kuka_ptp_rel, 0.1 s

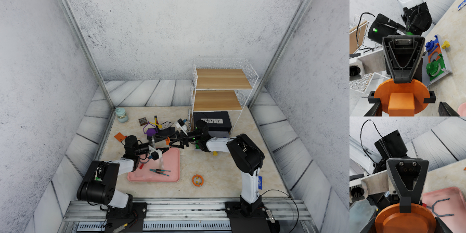R joints 34 115 62 52 -71 30, 294 81 194, -25 97 0, 83 22 -51, 61. L joints -9 85 24 56 65 62, 286 106 186, 28 -96 -3, -51 -12 -85, 62. Camera -135 56 890, 66 0 -75, -1 -100 0

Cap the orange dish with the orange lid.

R: GRIP(55.2)
L: PTP_REL {A1 0.10, A2 0.00, A3 -0.01, A4 -0.03, A5 0.19, A6 0.09}
L: GRIP(61.1)
